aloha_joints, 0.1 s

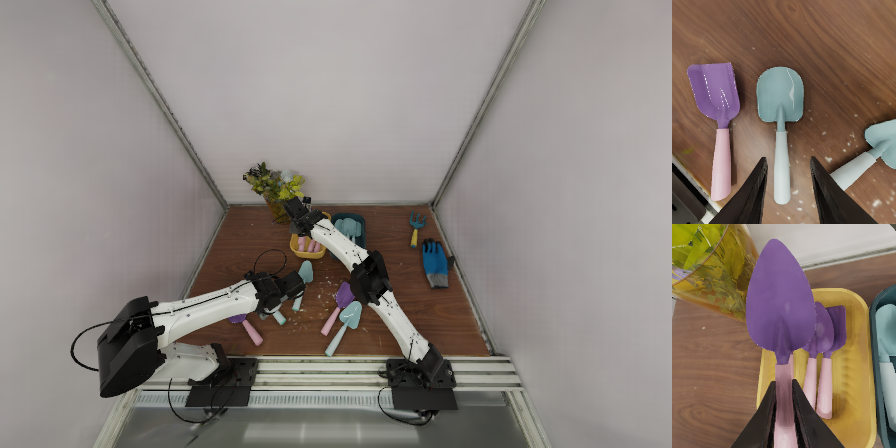R joints 43 147 147 -52 15 41, 495 96 131, 60 21 -78, 1 -97 -25, 19. L joints -50 84 51 -60 -28 -98, 202 193 78, 32 35 -88, 73 -68 0, 45. Camera -49 -60 800, 64 2 -77, 1 -100 -2
[-0.871, 1.471, 0.883, -1.039, -0.491, -1.704, 0.49, 0.750, 2.571, 2.558, -0.907, 0.269, 0.722, 0.21]

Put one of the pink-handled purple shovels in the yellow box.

[-0.872, 1.456, 0.872, -1.059, -0.492, -1.704, 0.50, 0.747, 2.575, 2.554, -0.900, 0.270, 0.722, 0.00]
